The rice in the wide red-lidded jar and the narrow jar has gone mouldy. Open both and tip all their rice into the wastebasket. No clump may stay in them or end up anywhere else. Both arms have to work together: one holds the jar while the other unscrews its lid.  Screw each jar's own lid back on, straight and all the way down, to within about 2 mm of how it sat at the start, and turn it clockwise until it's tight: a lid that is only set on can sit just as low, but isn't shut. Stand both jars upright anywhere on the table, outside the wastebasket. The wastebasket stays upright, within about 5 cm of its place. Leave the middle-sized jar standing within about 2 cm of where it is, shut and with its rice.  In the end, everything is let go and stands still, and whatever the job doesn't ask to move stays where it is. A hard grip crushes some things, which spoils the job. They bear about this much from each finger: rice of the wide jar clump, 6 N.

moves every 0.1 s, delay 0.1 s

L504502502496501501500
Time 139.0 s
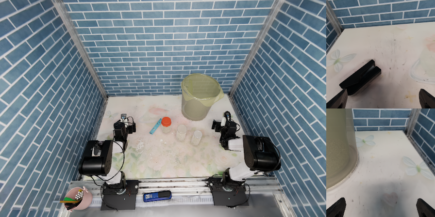C551 R603704385516540590599494485093 L431704382490541591599509507094

L508504504493502501500
L519500510489504502500
L531494516487507503500
L543486520484510504500
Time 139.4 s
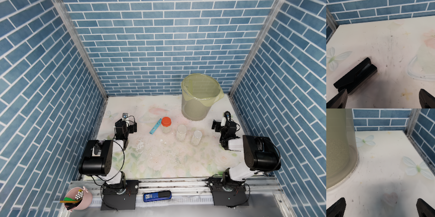C551 R603704385516540590599494485093 L436704385495548588600510501094

L547483518482510505500
L548483513479511506500
L547488507477511507500
L544495499474511508500
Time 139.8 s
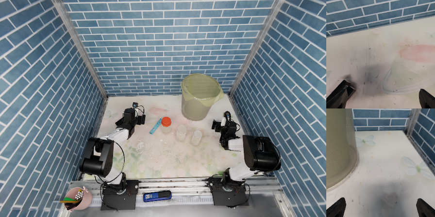C551 R603704385516540590599494485093 L454692395506556582598511486094

L542498493472511509500
L539496487472511510500
L537493483472511510500
L535495476471512510500
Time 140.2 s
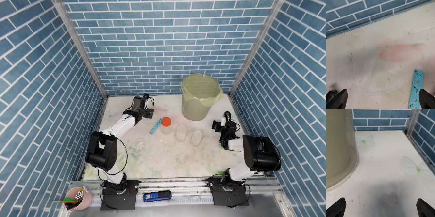C551 R603704385516540590599494485093 L468685397511570570595512473094

L534497471470513510500
L532502463469514510500
L532505457468515511500
L531509451467517511500
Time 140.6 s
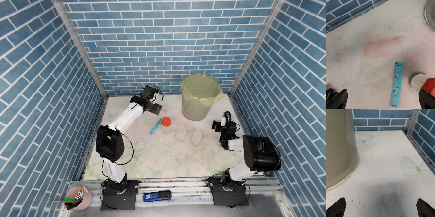C551 R603704385516540590599494485093 L481678395514584553590511459094

L531512447467518512500
L528516448469517511500
L525519449472516511500
L517519458477512509500
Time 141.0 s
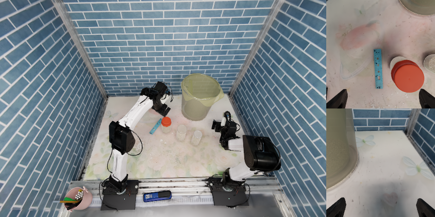C551 R603704385516540590599494485093 L494678386514595529581506442094

L511518467483509508500
L502512477488505506500
L498508484492503504500
L497504490494502502500
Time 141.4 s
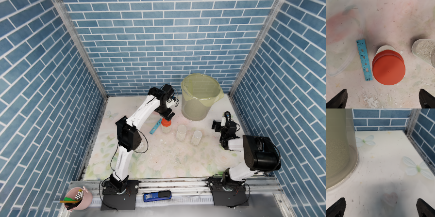C551 R603704385516540590599494485093 L499682379511598515575502434094

L498503492495501502500
L498503493496501502500
L498504494496501502500
L498505494496501502500
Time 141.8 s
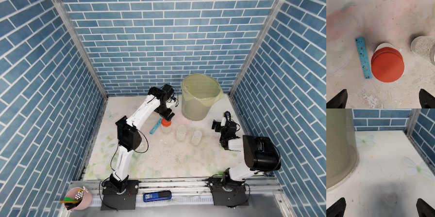C551 R603704385516540590599494485093 L499682378510599513575501434094

L499504496497501501500
L500502498
hold
hold
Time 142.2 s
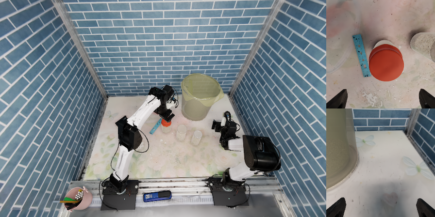C551 R603704385516540590599494485093 L499683377509599510575500433094

hold
L502501501
L503504502500499500500
L506511503499499501500
L509517504497499502500
L511524505497500502500
L511527506497499502500
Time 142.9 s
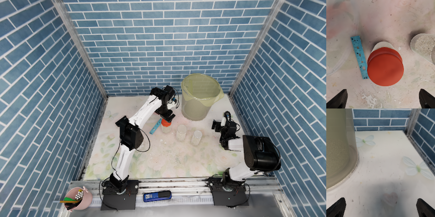C551 R603704385516540590599494485093 L500686378509599509574500433094

L508526504
L506525504
L503520502500498501500
L502515501
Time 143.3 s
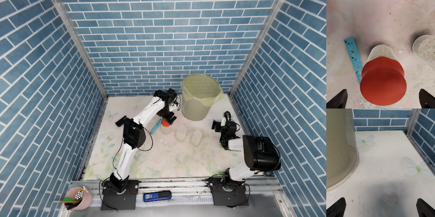C551 R603704385516540590599494485093 L502695378506600505574499432094

L502507502
L501505502
L500502501
hold
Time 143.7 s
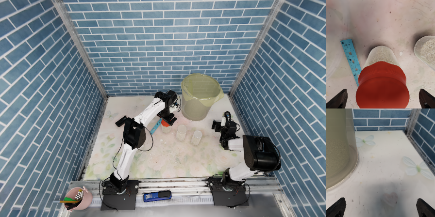C551 R603704385516540590599494485093 L503697379507600505574499432094

hold
hold
hold
hold
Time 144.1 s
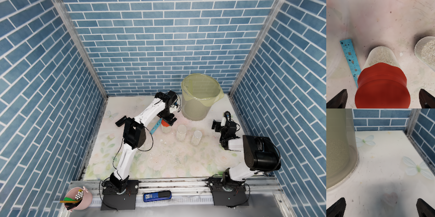C551 R603704385516540590599494485093 L503698378506600505574499433094

L500496501
L500496500
L499496500
L499496500
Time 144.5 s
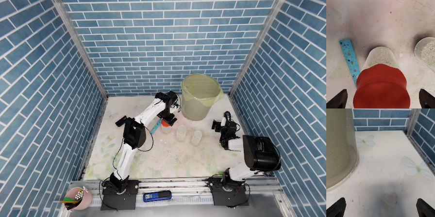C551 R603704385516540590599494485093 L503698378506600505575498434094

L499495500
L499495500
L500495500
L500497500
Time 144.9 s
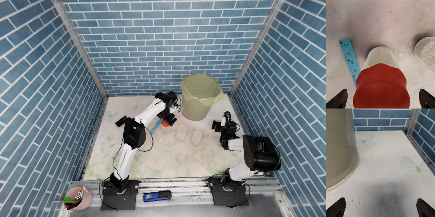C551 R603704385516540590599494485093 L503698378507600505575499434094

hold
hold
hold
L500500500499501500460
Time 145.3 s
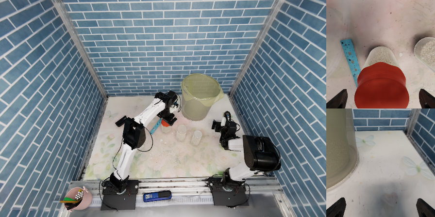C551 R603704385516540590599494485093 L503697378507600506575499434094

L500500500499501500460
L500500501499500500460
L501500501500500500460
L501500501500500500460
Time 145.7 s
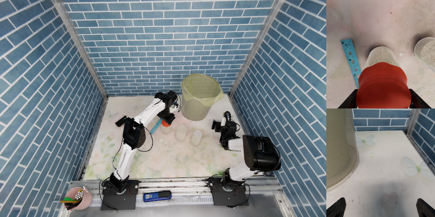C551 R603704385516540590599494485093 L503697378507600506575499434064

L501502501499500500460
R492500497499498507500 L500498500
R484501494499497515500 L499494498
R470492488500494528500 L500489497497502497490
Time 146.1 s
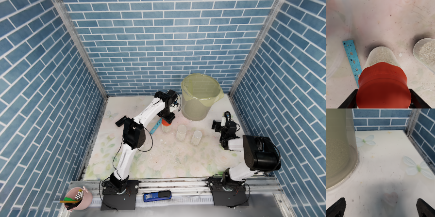C551 R602704385515541590599496485093 L503695379507599507575499434064

R459482483502493539500 L501484497496504493490
R448468478504490549500 L502469500498507482490
R441460476504489555500 L500459502499509474490
R439457473502487558500 L495442501503509464490
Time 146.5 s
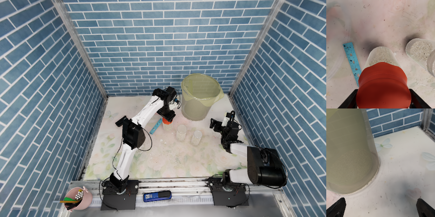C551 R593695381496537593595530492093 L504689379516599506572492431064

R439455472501486560500 L495422499509509456490
R442455470499486561500 L504413487513510451490
R444454470498485561500 L516413479515511449490
R446453469497484560500 L527422466514514449490
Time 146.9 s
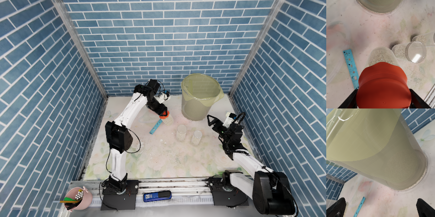C551 R576678373467519593565576507093 L497670377549587510564472429064

R448451469498483559500 L534428457514517450490
R450451468498483557500 L531434455512517455490
R452451467499483555500 L526435455512517460490
R456454467499483551500 L520444465511514469490
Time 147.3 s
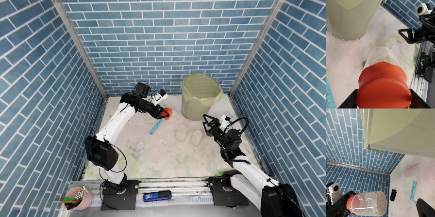C551 R556665362443495582507599511093 L504652362582556511540457419064

R461457469498485548500 L516456472510512477490
R467465474497488540500 L512471483507509484490
R472473478496490533500 L508482492504507489490
R482482485496493523500 L506489496503505492490
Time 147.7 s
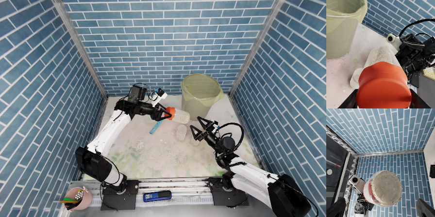C551 R541659352434478572471596503093 L506644356590544509529457414064

R489488491497496515500 L505491496503504493490
R497492496498499509500 L505491497503504494490
R500495498499500506500 L504492496503504494490
R502496500500501504500 L503490497504504495490
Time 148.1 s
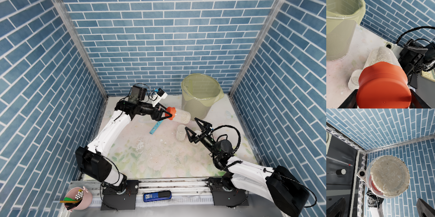C551 R536656349433471569458590497093 L507643356591541507526456414064

R502498500 L502492497503503496490
L501494498502502498490
L500497499
hold
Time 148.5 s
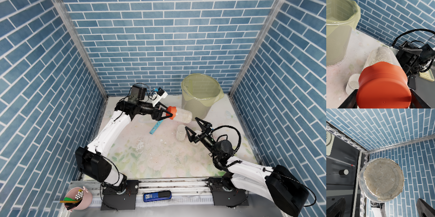C551 R537655349434469569456590498093 L508641356593537505523457413064

hold
hold
hold
R498497503
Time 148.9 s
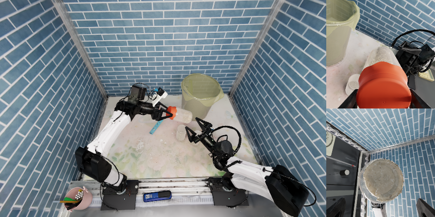C551 R537655349435469569455589498093 L508641355593537505522457412064

R496493505501500501500
R492490511
R488486516
R486481518503500502500
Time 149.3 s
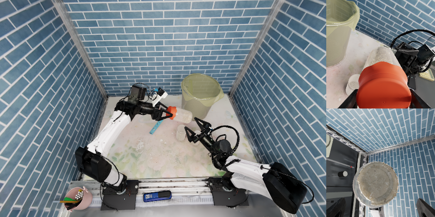C551 R535657351435471570456590496093 L508641355593537505522458412064

R487480517503500502500
R487481516503500502500
R488482516503500501500
R489486514502500501492
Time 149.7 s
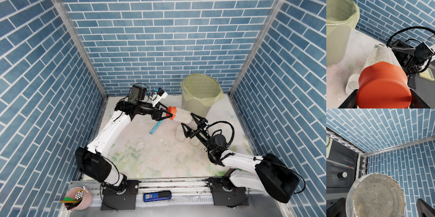C551 R531654356435471570456590496093 L508641355593538505522457412064

R492489511502500501492
R495491507502500501495
R497491504
R498489502
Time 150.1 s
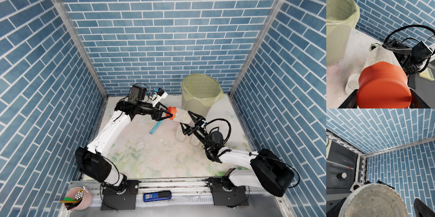C551 R529654359435472570456590496086 L508642355592538505522457412064

R498489502
R498490502
R499492502
R499497501
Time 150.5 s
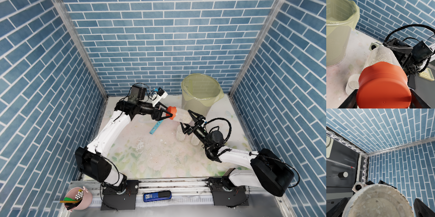C551 R528651360435469570455589497086 L508641355593538505522457412064

hold
hold
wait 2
R500500500500500499460
R500500500500500499460
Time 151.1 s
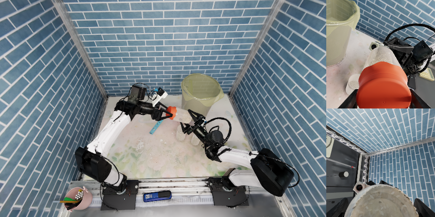C551 R528651360435469570455589498069 L508641355592538505522458412064

R500501500500500499460
R500501500500500499460
R500501500500500499460
L500501501489493500490
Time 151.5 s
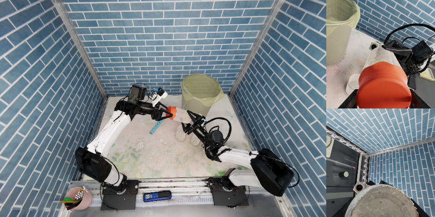C551 R528651360435469570455589498069 L508641355592538505523458412064

L499503502478486501490
L498503502458476501490
L498503500443469501490
L497502499432464501490
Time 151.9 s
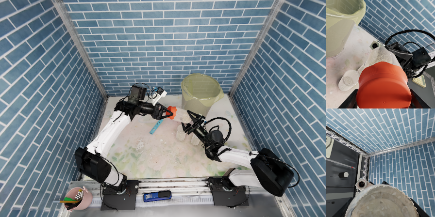C551 R528651360435470570455589497069 L508641355592539508534436431064

L496502499426461501490
L497501498427462501490
L497502498429464500490
R501504500 L495504498442472500490
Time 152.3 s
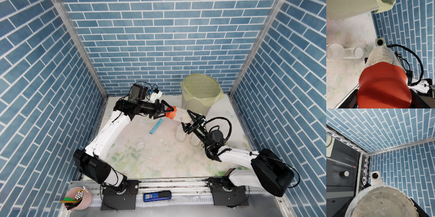C551 R528650360435468569455589498069 L508640354589544511545412489064

R500506501 L493505496455479501490
R500506501 L486501496471487501490
R500506501 L480498496481493501490
R500506501 L476495499489497500490
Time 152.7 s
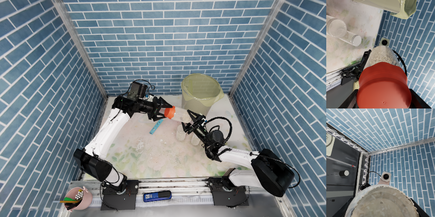C551 R528650360435468569455589499069 L505638354587548513542415532064

R500504500 L477494500494499500490
R505496504501503500490 L485502499494501501490
R511488509504505500490 L493510497493502502490
R524478521507512498490 L499515496492502502490
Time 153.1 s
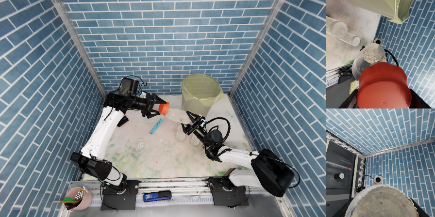C551 R528654361435474571460591496069 L499633355587547515540415534064

R536468532510518497490 L500515497493502502490
R547452540514524495490 L500513498493501501490
R554442544516527494490 L500512499494501501490
R558440546515529490490 L499510500496500501490
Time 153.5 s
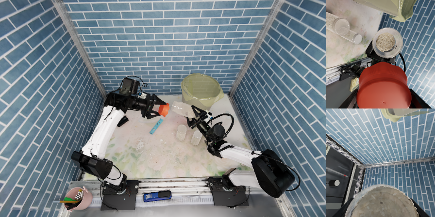C551 R541649374449474582468594510069 L499634354587548512541416536064

R560443546514529487490 L499507500497500501490
R557453547509528479490 L499504500
R554463549504527472490
R547478548497523463490
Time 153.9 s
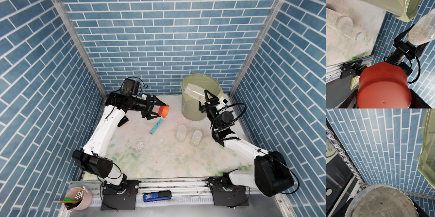C551 R558634387468470590486595527069 L498636354587549511542418539064

R542489545491520457490
R533501536486514452490
R523509528482509450490
R515515521479504450490
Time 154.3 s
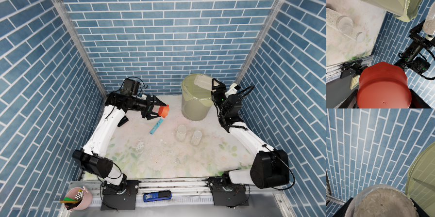C551 R574629402482490598536592516069 L498636354587549511542418539064

R511518517477501451490
R508517514479499458490
R507516511481498464490
R505512508486498474490
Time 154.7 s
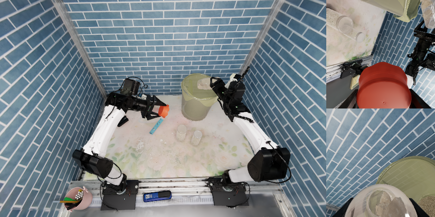C551 R576632408484517597573569500069 L498636354587549511542418539064

R504507507491499482490
R503503505495500490490
R503499504498501495490
R503494503
